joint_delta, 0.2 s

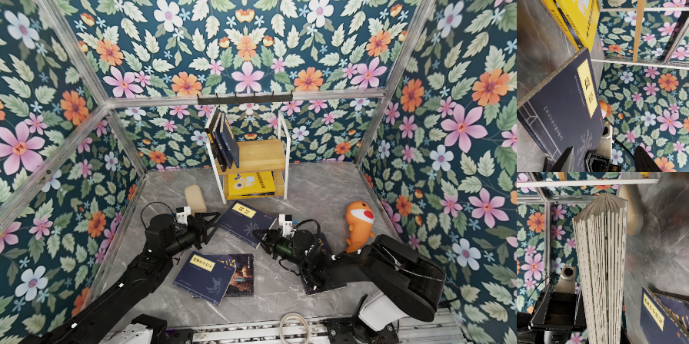R joints 45 89 21 61 -10 87, 265 -3 151, 57 81 -13, -5 -12 -99, 8. L joints -16 59 27 16 30 -84, 297 129 199, 64 -72 -27, 20 -18 96, 46. Camera -99 0 821, 70 -3 -71, -6 -100 -2

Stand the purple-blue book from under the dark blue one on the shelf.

R518448542446565523492 L484472420683467440505
